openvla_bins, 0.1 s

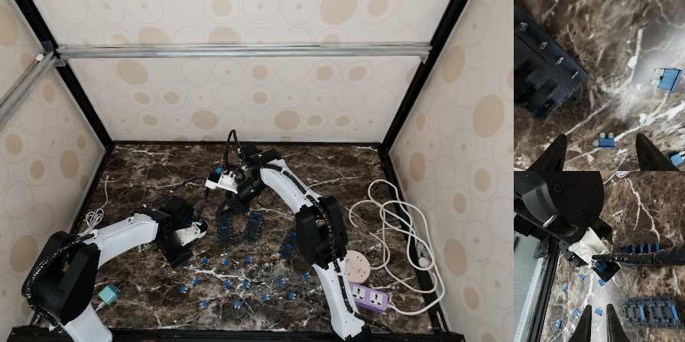R -108 125 883, -74 63 24, -3 -39 92, 15. L -244 263 939, 3 57 82, 63 63 -46, 64. Camera 929, -1 -62 -79

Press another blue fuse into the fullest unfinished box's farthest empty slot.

128 128 128 129 128 128 43 128 128 128 128 128 128 175
